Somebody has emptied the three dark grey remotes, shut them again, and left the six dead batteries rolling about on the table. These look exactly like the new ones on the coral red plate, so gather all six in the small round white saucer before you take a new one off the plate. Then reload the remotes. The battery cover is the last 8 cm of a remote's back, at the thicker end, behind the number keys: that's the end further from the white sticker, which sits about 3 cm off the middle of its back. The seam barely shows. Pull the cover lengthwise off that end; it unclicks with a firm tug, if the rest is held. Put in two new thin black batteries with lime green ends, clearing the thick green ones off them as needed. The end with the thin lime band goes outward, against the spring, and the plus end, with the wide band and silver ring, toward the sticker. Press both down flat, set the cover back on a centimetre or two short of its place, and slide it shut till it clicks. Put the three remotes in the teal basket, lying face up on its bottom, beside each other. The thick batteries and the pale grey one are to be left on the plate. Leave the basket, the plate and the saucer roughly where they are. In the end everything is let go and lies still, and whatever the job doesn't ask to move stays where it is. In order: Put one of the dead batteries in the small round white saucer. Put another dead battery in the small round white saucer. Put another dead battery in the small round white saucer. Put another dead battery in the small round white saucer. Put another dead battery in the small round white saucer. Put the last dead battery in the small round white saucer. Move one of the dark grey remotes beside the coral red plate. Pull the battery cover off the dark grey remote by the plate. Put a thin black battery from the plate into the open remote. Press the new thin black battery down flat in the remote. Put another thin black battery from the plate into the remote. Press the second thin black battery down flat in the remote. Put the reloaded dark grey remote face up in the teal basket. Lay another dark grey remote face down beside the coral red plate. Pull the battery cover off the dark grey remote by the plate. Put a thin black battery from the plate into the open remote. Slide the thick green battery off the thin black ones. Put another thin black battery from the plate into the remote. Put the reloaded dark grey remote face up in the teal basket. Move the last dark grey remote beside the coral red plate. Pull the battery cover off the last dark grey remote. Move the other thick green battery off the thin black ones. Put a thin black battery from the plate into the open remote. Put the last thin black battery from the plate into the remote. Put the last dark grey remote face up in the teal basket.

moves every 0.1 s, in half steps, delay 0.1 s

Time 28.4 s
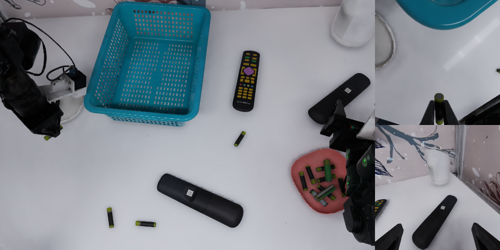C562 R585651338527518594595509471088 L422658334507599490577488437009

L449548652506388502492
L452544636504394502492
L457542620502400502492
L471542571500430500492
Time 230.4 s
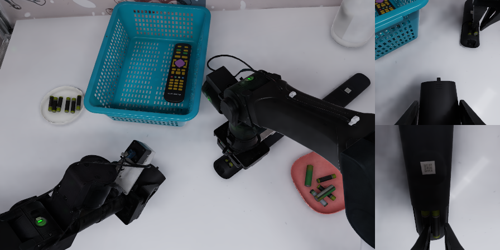C562 R520674320500600495558496419017 L474662306550568554574498433048

R496492502
hold
hold
hold
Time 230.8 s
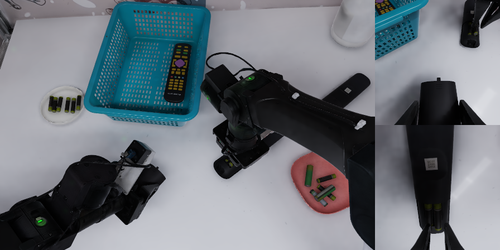C562 R520672320499600498558498418016 L474662306550568554574498433048

R498506496498498500491
R494510492498498500491
R494514492
R496518494
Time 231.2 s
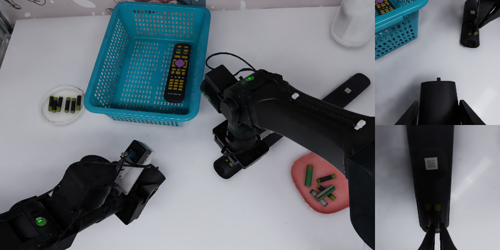C562 R519672320499600498558498419005 L474662306550568554574498433048

R500524496
R502528496
R504538494
R506544492
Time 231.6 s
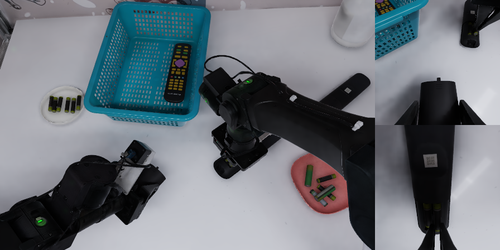C562 R519674319499600498558499419005 L474662306550568554574498433048

R506548490
R509554484
R513562479
R515566477494500498500
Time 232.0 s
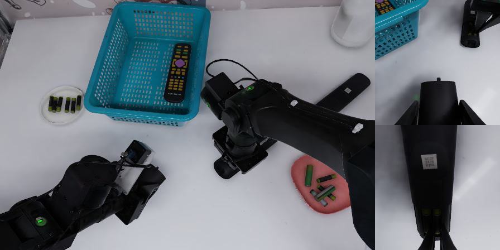C562 R519676319497600501558502419005 L474662306550568554574498433048

R515564477492500496500
R515562477490500494500
R515562477486500493500
R517562473484500491500
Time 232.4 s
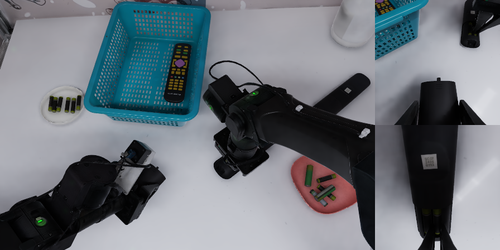C562 R519676319495600504558506419005 L474662306550568554574498433048

R511544481484500491500
R506524490486500491500
R502512496486500493500
R498500502488500493500
R498502500490500494500
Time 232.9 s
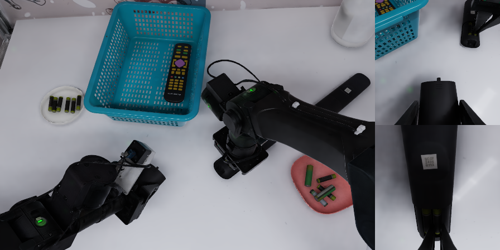C562 R519676319497600501558502419005 L474662306550568554574498433048

R500504498492500496500
R504514492492500496500
R506518492492500496500
R504518494494500498500
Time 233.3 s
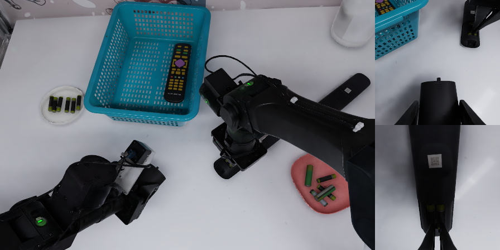C562 R519674320498600500558501419005 L474662306550568554574498433048

R502518494494500498500
R502516496
R502512496
R500504498
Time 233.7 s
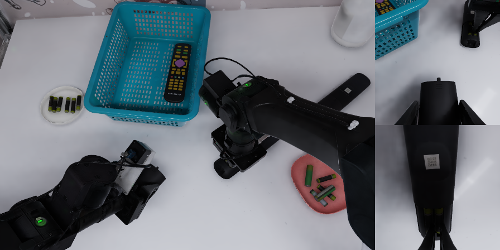C562 R519676320499600498558499419005 L474662306550568554574498433048

R500504498
R500504498
hold
hold
R500504498
R500504498
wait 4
R500480500 L520504505500504498490
R500456500 L543506512500506498490
R535450528 L581508526502512496490
R573446561 L616498539504518492490
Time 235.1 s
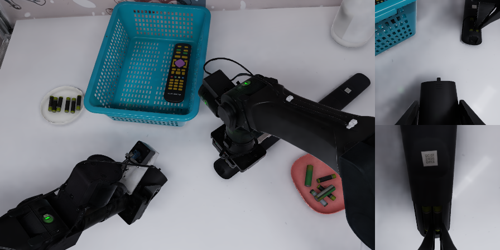C562 R519674319499600496559497419005 L475666307549571551573499432048

R608458587 L646486552507520486490
R624472595 L659482557509520484490
R608482579502492496540 L658484551509520484490
R587486566504488496540 L650488545507520486490
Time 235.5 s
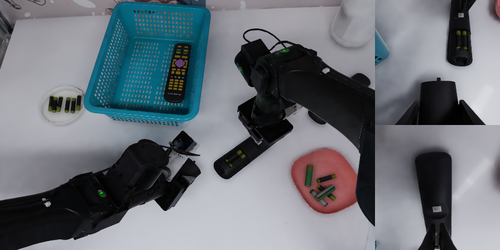C562 R535671333497600496554498416014 L495669314553571546567498426048

R556490544504486498540 L624496537503518488490
R533496529506488498528 L601506528504516490490
R515492517506490498519 L563516515502512494490
R507488514508492498505 L538524504502510496490
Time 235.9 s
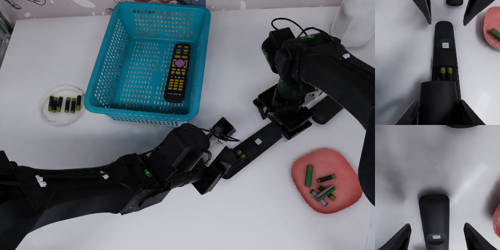C562 R544673338498600494556496417069 L514670321560568543561496421048

R503484514508494498500 L522514497502508496490
R503482514508496498500 L518504497502506496490
R503482514508498498500 L516496497502506496490
R503482514508498498500 L514498497502504498490
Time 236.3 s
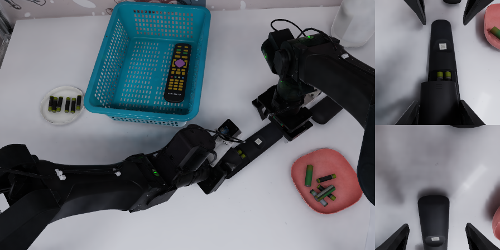C562 R544673338498600493558496419072 L516673321561567542560496420048

R503482514508498498500 L514500497
R505484512508500498500 L514500497
R504486508506500498500 L512498497
R502488506 L508498500
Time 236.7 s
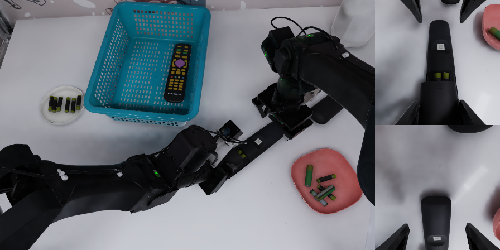C562 R544673339499600495558497419072 L517673321561567542559496420048

R500488506 L504496502
R500490504
R500490504
R500492502
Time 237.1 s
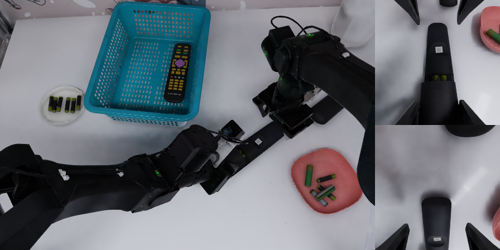C562 R545672340499600496558497419072 L518673321562566542559496419048

R498492502
R498494502
hold
hold
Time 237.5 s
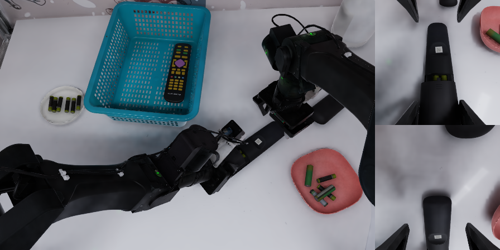C562 R545671340499600497558498419072 L518673321562566541559496419048

R500516500
R500528502
R502534500
R502540494
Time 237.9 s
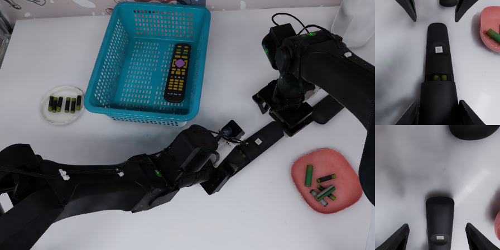C562 R544672341499600499558500419072 L518673321562566541559496419048

R502542490
R502544490
R502546490494500500500
R503548488494500498500
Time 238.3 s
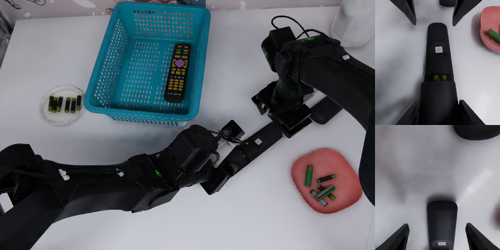C562 R544674342498600500559501419072 L518673321562566541559496419048

R503548488492500498500
R503544488492500498500
R503540488492500498500
R503540484490500498500
